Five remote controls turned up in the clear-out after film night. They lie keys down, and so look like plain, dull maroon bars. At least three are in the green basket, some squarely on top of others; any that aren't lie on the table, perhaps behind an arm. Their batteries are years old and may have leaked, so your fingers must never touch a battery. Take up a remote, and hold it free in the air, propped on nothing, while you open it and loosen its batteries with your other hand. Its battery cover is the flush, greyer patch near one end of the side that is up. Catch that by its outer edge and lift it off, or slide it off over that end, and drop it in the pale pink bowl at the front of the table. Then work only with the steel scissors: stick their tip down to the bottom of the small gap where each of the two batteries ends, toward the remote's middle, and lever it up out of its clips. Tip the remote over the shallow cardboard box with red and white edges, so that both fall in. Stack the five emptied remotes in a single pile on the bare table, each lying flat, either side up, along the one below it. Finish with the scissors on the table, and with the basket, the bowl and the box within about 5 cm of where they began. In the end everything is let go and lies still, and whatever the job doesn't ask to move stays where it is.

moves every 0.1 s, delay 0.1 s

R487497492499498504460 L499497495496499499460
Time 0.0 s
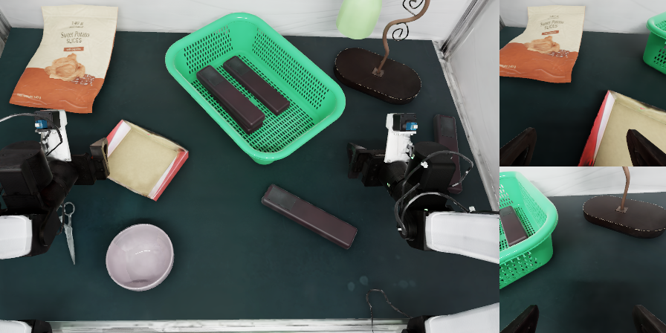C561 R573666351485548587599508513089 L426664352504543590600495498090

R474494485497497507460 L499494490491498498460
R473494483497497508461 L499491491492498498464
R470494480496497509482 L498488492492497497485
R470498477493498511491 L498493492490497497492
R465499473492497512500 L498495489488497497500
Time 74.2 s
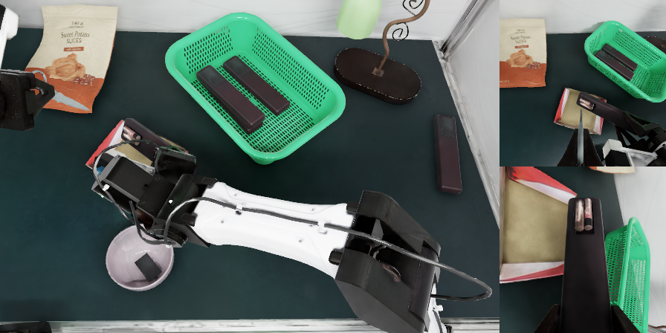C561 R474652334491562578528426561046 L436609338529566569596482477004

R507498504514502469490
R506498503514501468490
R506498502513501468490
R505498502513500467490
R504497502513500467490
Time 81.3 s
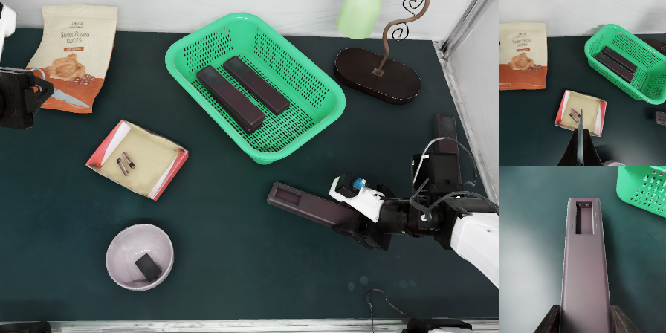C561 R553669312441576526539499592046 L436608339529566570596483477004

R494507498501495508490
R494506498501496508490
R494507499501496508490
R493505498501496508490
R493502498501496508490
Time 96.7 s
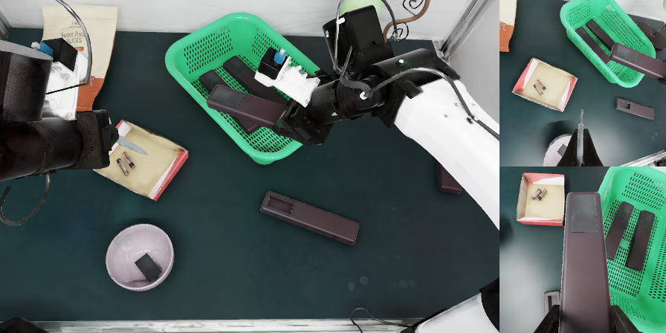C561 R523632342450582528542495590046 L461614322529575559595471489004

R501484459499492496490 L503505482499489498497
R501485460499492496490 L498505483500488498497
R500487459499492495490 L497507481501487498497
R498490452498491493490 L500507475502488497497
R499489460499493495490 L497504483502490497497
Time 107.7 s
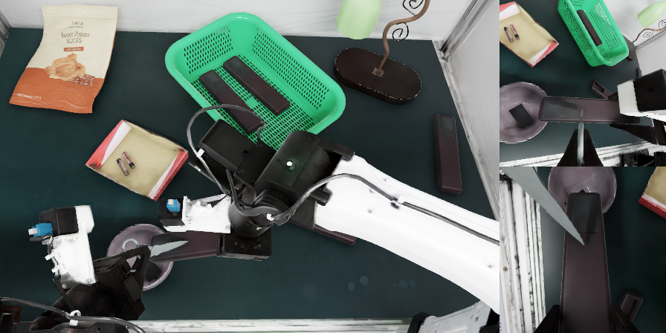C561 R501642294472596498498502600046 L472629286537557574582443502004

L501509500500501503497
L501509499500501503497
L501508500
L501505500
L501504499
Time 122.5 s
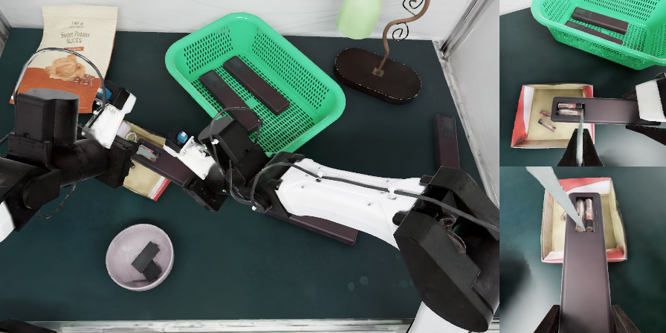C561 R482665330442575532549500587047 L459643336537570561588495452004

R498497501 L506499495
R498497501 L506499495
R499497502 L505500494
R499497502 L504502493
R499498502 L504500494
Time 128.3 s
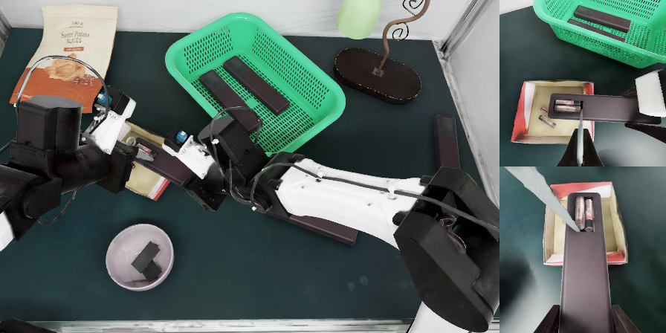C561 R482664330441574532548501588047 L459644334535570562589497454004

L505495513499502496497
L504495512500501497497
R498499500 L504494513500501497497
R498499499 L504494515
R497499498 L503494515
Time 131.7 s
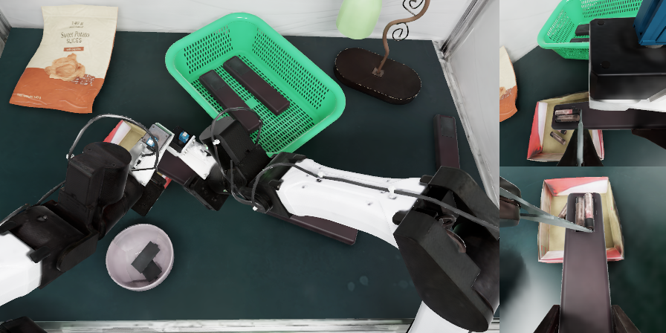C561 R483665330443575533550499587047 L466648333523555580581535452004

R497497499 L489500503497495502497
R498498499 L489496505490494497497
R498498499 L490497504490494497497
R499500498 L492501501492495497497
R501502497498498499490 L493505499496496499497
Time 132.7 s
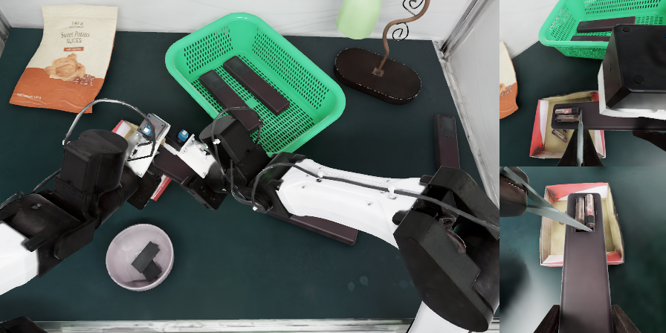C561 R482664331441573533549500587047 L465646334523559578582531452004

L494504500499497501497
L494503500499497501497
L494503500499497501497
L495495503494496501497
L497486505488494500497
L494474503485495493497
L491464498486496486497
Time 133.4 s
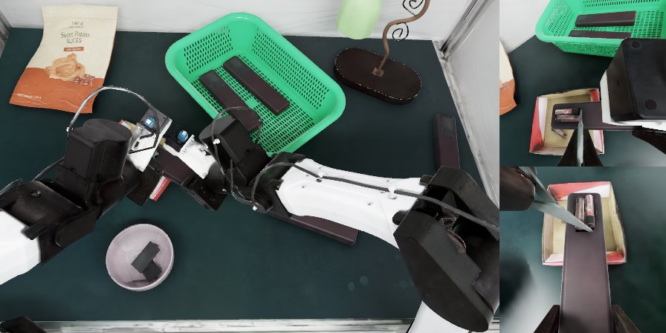C561 R482664330440573532548501587047 L465644335521565573583528451004

R503504501 L491459490491498486497
R506510501499502496490 L494456484496499490497
R510515503498503494490 L489454482500501494497
R513516506498505494490 L482452484501501495497
R515516509499506493490 L470461487
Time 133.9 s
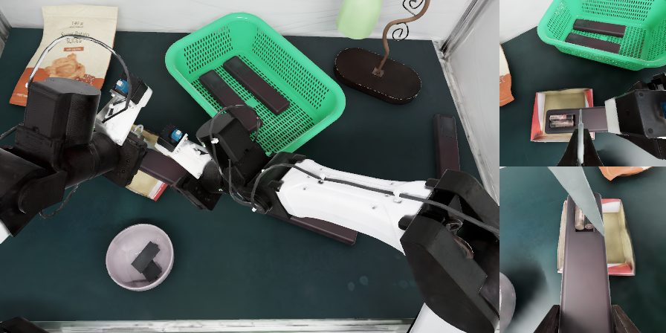C561 R478660328434570529543503590047 L463630333531569566586510449004

R516518509499507493490 L456472490500495504497
R515517507498506493490 L451478490499496507497
R514517505498505494490 L453481490499496508497
R510513504503506491490 L454478490500497508497
R505506502508506489490 L454477488500498508497
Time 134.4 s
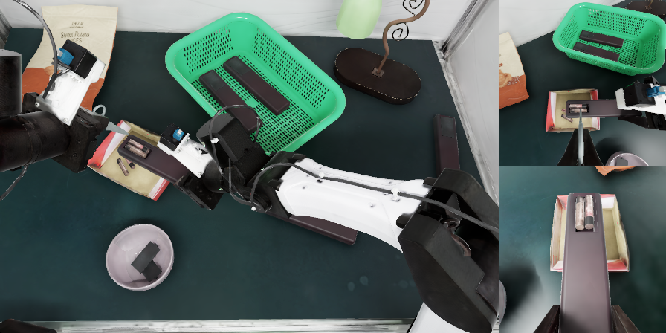C561 R480662330438572533546500589047 L452617332534567566587505450004

R501501500509505489490 L459482489500498507497
R496496499513504488490 L462484489500498507497
R495491501516504486490 L465488489499499507497
R496489504518504483490 L471494491498498508497
R498489504518505481490 L480499492498498508497
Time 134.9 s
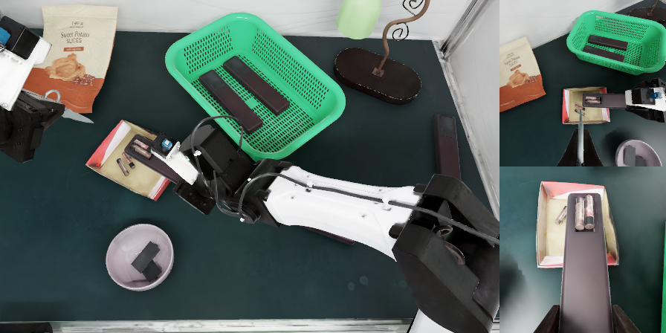C561 R480662330451575545550482584047 L440608331534566567587506451004

R501490505518505479490 L487505492497498507497
R503492505518506477490 L487505493498497507497
R505493505518505476490 L487504495499496507497
R505492505517505476490 L486503496499495507497
R507491504517505475490 L486502497499495507497
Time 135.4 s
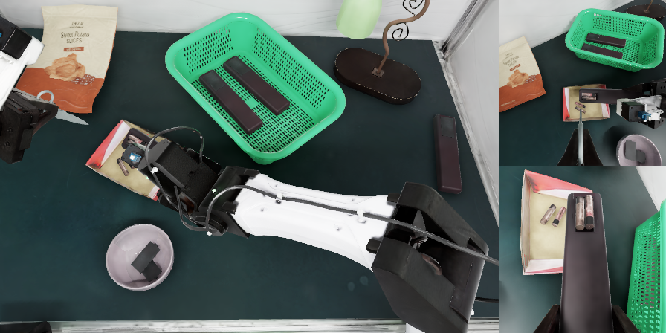C561 R478659331471573562546453576047 L439608329535567565585506448004

R506489504517504475490 L487501498500495506497
R506489503517504474490 L489500499501495505497
R507489502516503473490 L493499500501496503497
R507489502516503472490 L496499500
R508489501515502472490
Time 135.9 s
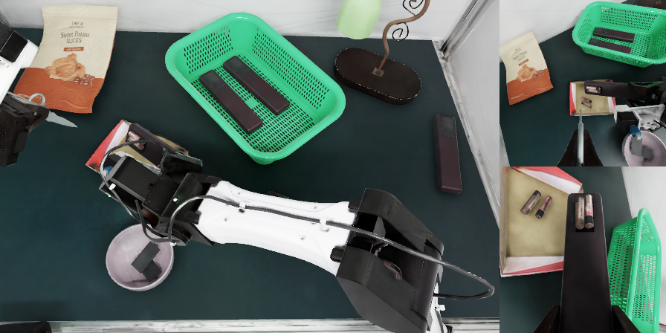C561 R476656333492566575531430564047 L436608328529569566587511451004

R508488501515502471490
R508487500515501471490
R507487500514501470490
R507487500514500470490
R506487500514499469490
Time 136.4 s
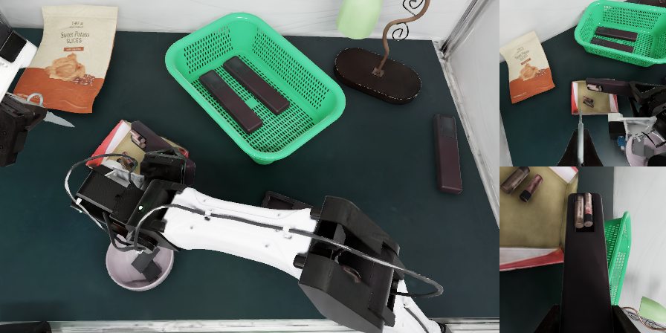C561 R475653334509554584508416553047 L436608328528569567587511452004

R506487499513498468490
R504486498513498468490
R502485498512497468490
R502485497511496468490
R502486497511496467490
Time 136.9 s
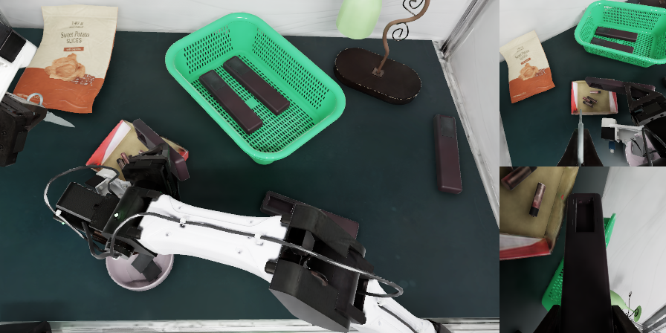C561 R473650335520539590480412543047 L436608328528569567587511452004

R503488497509497474490
R503490497507499482490
R503492497505500489490
R502493497504500493490
R503495496504500493490
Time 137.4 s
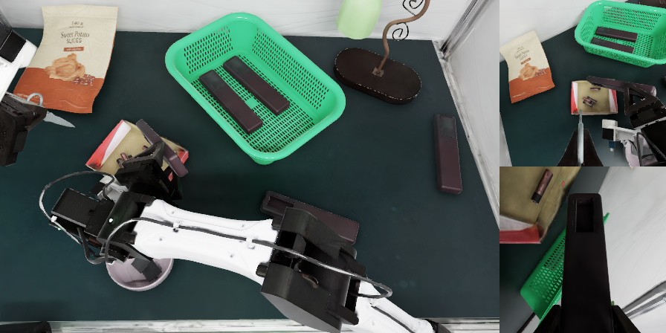C561 R473647335524530592461416537047 L436608328528569567587511452004

R503496496504500494490
R502497496503500495490
R502499497502500496490
R503501498
R503503500
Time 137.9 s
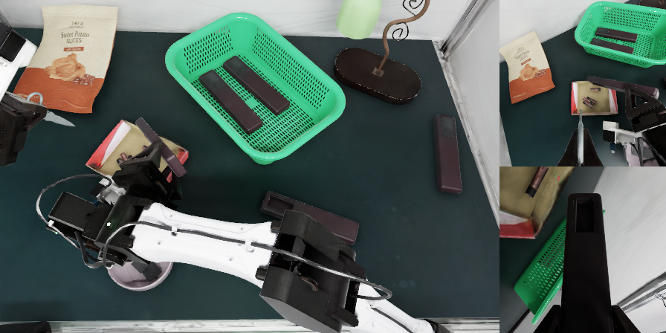C561 R473645334525525594458416534047 L436608329528569567587511452004

R503504500
R502503500
hold
hold
hold
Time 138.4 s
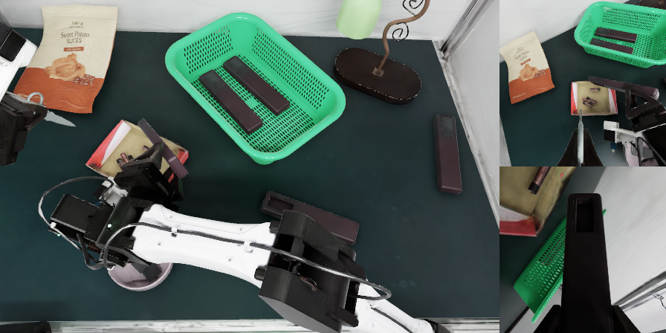C561 R474646334525525594456417534047 L436608329528569567587511452004

R507489496
R514479491
R521476487495501507490
R524468483492501515490
R525468481488501523490
R526474479485501526490
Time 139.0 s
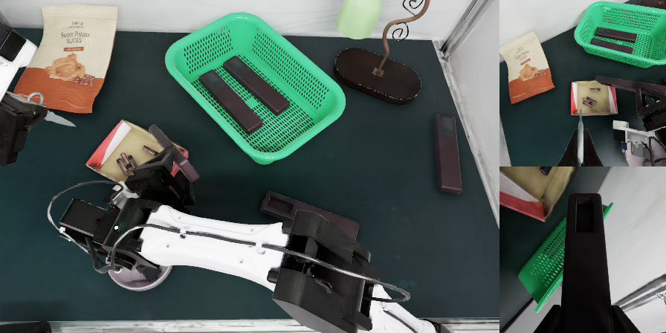C561 R480644331526529592456418538047 L436608329528569567587511452004

R528482476483501527490
R531488474482500527490
R522493480486500521490
R521492480485500522490
R521493480484501524490
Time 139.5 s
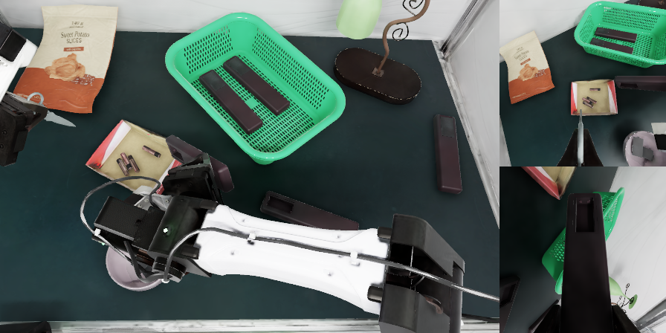C561 R493638322518548586475418551047 L436608329528569567587511452004

R530496477482501526490
R532493478481501529490
R531496483481502530490
R528500485481502530490
R525506486481501530490
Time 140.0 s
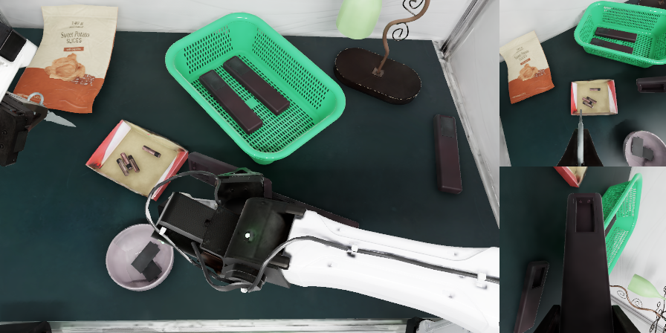C561 R509638315506566575494426566047 L436608329528569567587511452004

R523509486481500530490
R521511489481499531490
R518510491481498531490
R515512493482497531490
R512513494483495531490
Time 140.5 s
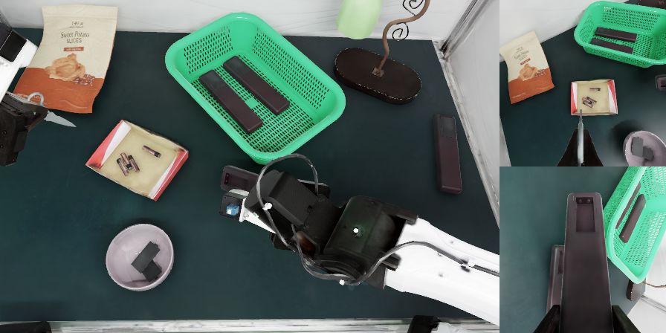C561 R527645312491580559517443580047 L436608329528569567587511452004

R509513495484493530490
R507511497486492529490
R502508498488491529490
R500506499490490528490
R499504499491490528490
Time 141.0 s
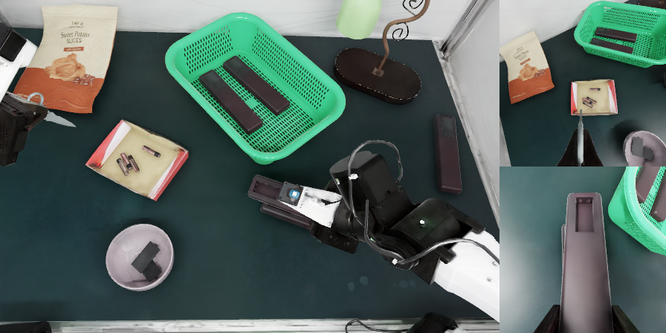C561 R542656311474587543534467588047 L436608329528569567587511452004

R498502500492490528490
R497500500492490529490
R496500500491490530490
R497502500493489528490
R496502499496489525490
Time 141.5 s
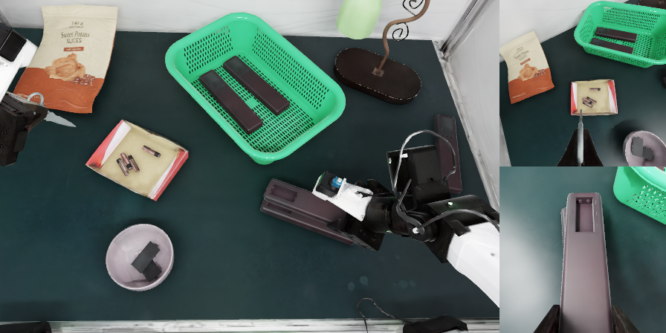C561 R551664312456585529542491590047 L436608329528569567587511452004

R494499498499490522490
R489493499502490519490
R488493500504492515490
R487495501505493513490
R488497501505494512490
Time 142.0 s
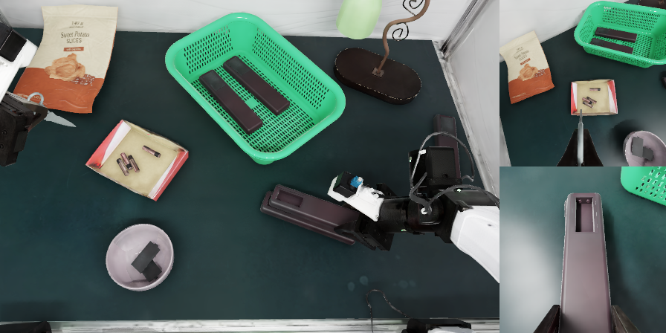C561 R555669311445580522539502592047 L436608329528569567587511452004

R490497502504495511490
R490496503504496511490
R491497502504497510490
R491498501503497509490
R492498500502497509490
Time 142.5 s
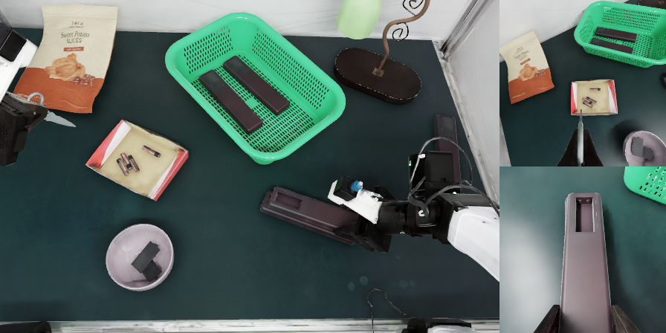C561 R554672312442578522537501593047 L436608329528569567587511452004

R492497500502497508490
R493496499501498507490
R493495498501498506490
R493495498501498506490
R493495498501498506490
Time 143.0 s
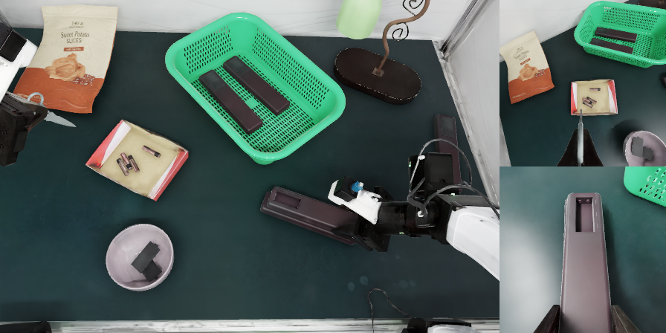C561 R554673312440577523536501593047 L436608329528569567587511452004

R493494498501498506490
R494494498500498506490
R494494499500498505490
R495494499500499505490
R496495500501499504490
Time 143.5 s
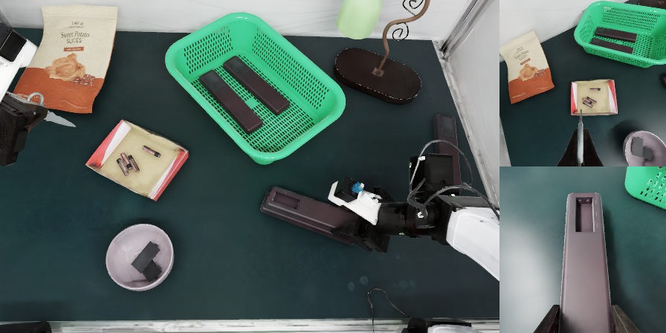C561 R553672312438575522535501594047 L436608329528569567587511452004

R497496501
R499498501
hold
hold
hold
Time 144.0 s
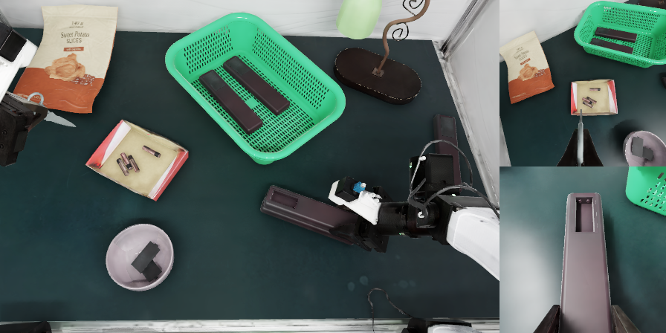C561 R552671312436573522534502594047 L436608329528569567587511452004

hold
R500502500
R500505500501501501490
R500507500
R500508501
R500507503
R500507503
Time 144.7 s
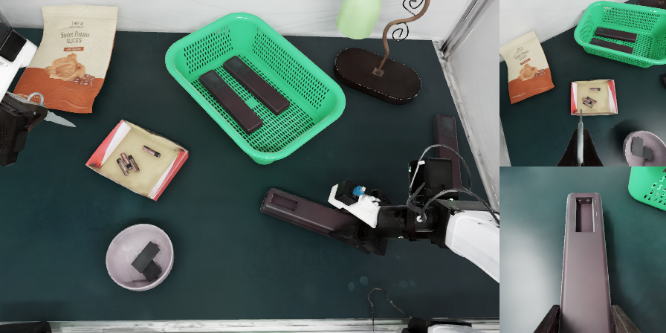C561 R552673311435573522535502594047 L436608329528569567587511452004

R500507502
R500507502
R500507502
R500508502
R501510501
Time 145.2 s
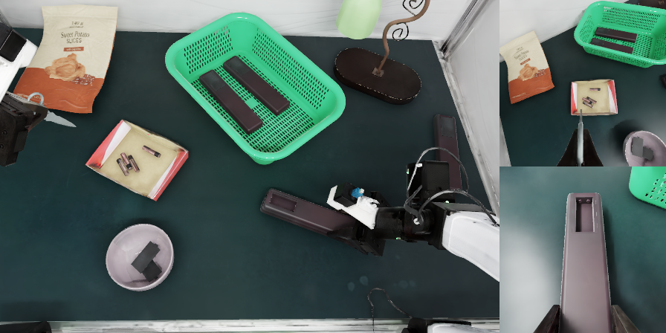C561 R552675312435572523534501594047 L436608329528569567587511452004

R502512500
R500500500500500500490
R500500500500500500490
hold
hold
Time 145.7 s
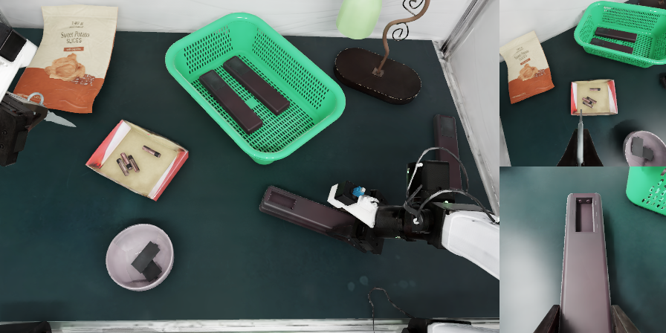C561 R552675313433570524534501594047 L436608329528569567587511452004

R501500500500500499517
R501501500500500499517
R501500500500500499516
hold
hold
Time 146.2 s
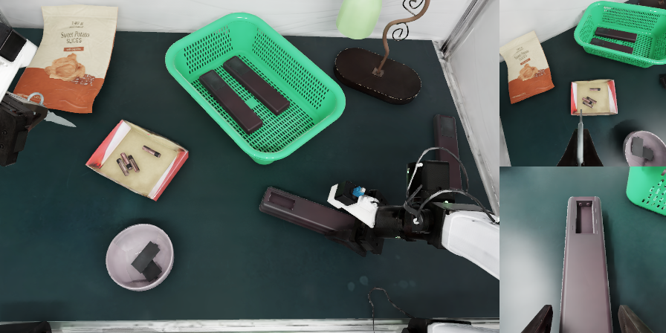C561 R552675313433570524534500594062 L436608329528569567587511452004

hold
R500500501
hold
R501483501
R501467501
R495447510
R489439516
R480447525495506499500
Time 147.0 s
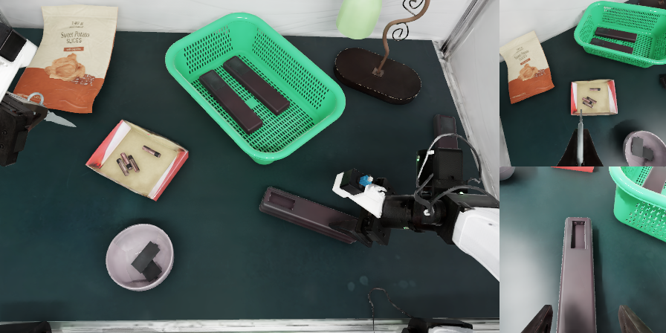C561 R551662316433569528534495594062 L436608329528569567587511452004

R473458531491512498500
R474472532490515498500
R479480535490516498500
R483485537492516498500
R488490530494513498500
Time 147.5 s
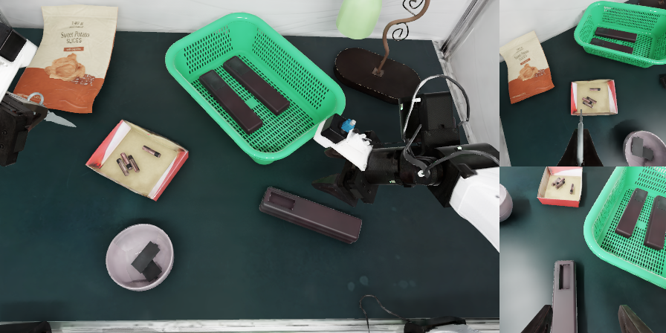C561 R540645328435570530540498592062 L436608329528569567587511452004

R486491532496513498500
R483492535497513498500
R478490541498512498500
R483491535499511499500
R483494537500511499500
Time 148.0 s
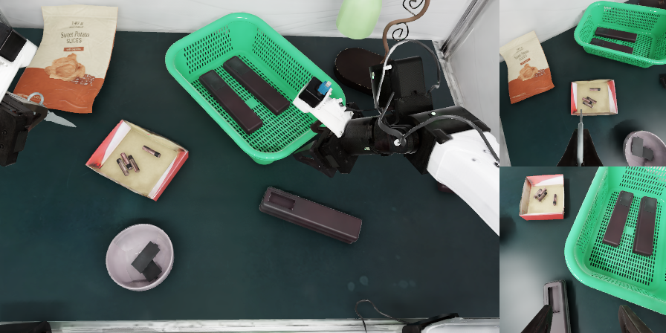C561 R533641338440573532549502587062 L436608329528569567587511452004

R481498540500512499500
R475499546501512498500
R480500538502510499500
R481503538502511499500
R481506540502511499500
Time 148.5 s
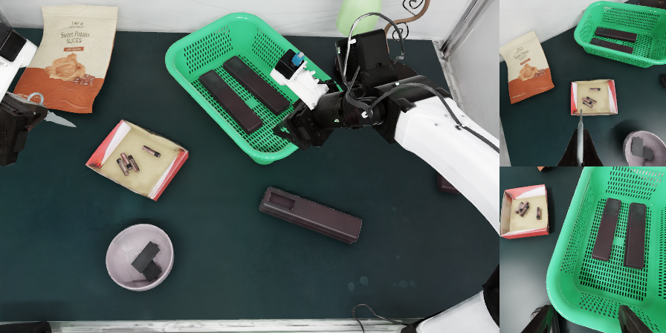C561 R526641349445575535557503582062 L436608329528569567587511452004

R476509547502511499500
R480509539503510500500
R481510538503510500500
R481509537503510500500
R478508540504509500500
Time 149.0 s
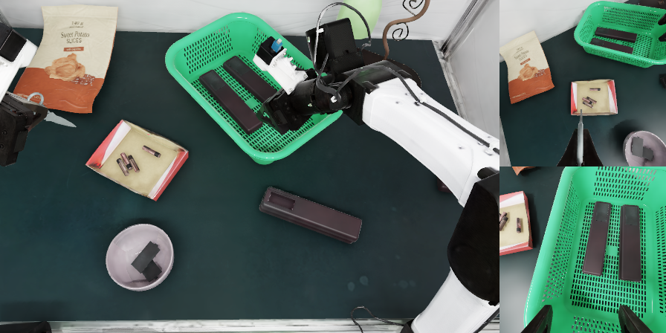C561 R520646360450577538564503577062 L436608329528569567587511452004

R480510536503509500500
R486507527503507500500
R488505524503507500500
R489503522503506501500
R488503521503506501500
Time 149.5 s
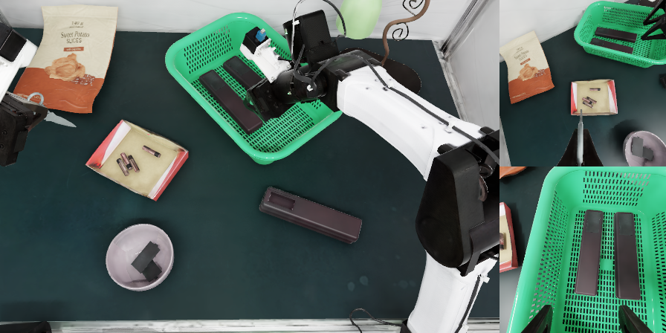C561 R514650369453578542569502573062 L436608329528569567587511452004

R489505519503505500500
R490506517503505500500
R491505517503504500500
R491505517503504501500
R490504518503504501500
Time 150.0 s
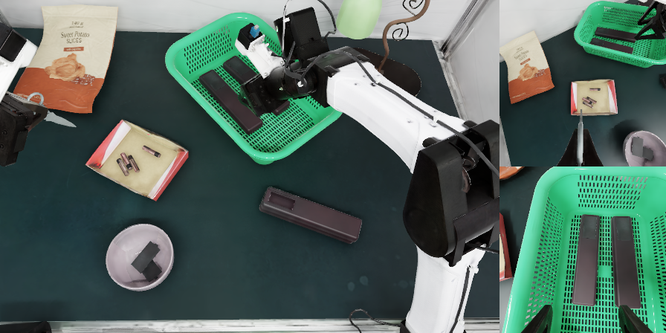C561 R511651373455578544571502570062 L436608329528569567587511452004

R491504515503504501500
R492502513503503501500
R494501510503503500500
R494501510503503500500
R494501510503503501500
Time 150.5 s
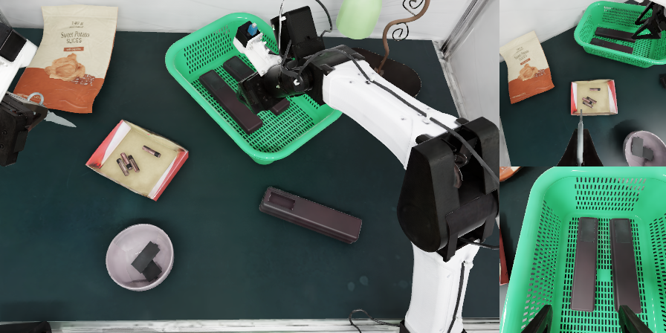C561 R511652375456578544572502569062 L436608329528569567587511452004

R494502509502502501500
R495502508
R497500506
R499498504
R499497502
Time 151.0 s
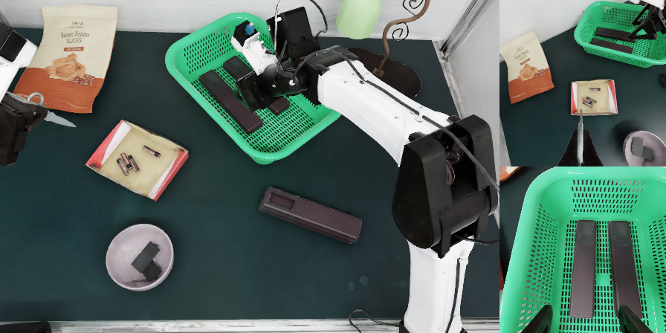C561 R509653377456577546573501568062 L436608329528569567587511452004

R499498501
hold
hold
hold
R498513501500502500500
R496526502500503500500
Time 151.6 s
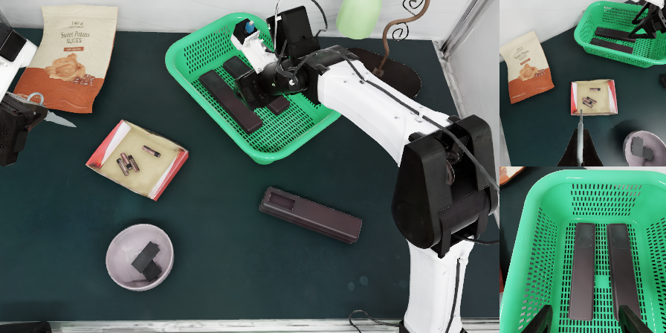C561 R509652378456576547574501568063 L436608329528569567587511452004

R495541502500504499500
R497553500498505499500
R498552500498505499500
R500535501499505499500
R501524502501503500500
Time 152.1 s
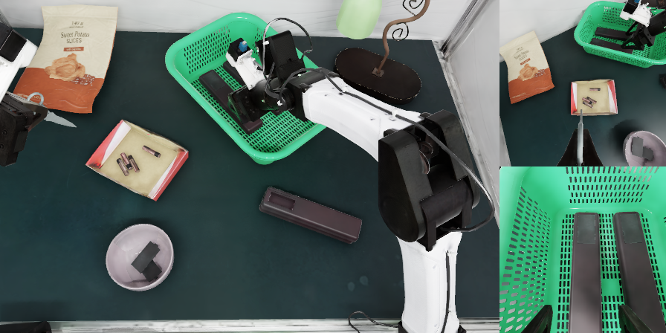C561 R507666378458577548576501565063 L436608329528569567587511452004

R502520501
R503523499
R504527497
R504526496
R504522496
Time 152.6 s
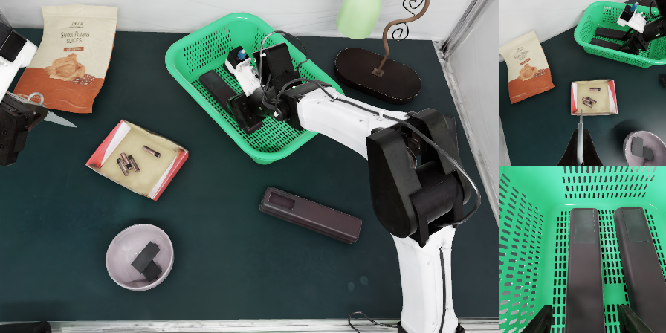C561 R506671380458575551577500563063 L436608329528569567587511452004

R504520496
R504519495
R504521494
R504521494497501498500
R504518494497501498500
